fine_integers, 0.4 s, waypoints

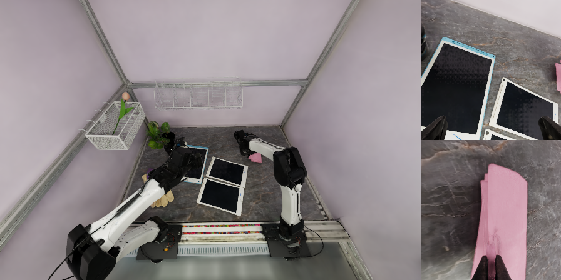R 461 -228 47, 38 -46 -80, -13 -89 45, 9. L 312 151 203, 75 -22 -62, 2 -94 34, 90. Camera -46 59 793, 63 0 -77, -1 -100 0
46070,-22802,4688,25990,-410,5616,879,31228,15115,20331,25694,2274,11592,8980

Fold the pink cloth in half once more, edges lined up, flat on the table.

46426,-22432,4110,25502,-768,5899,0,31233,15114,20340,25690,2274,11597,8980
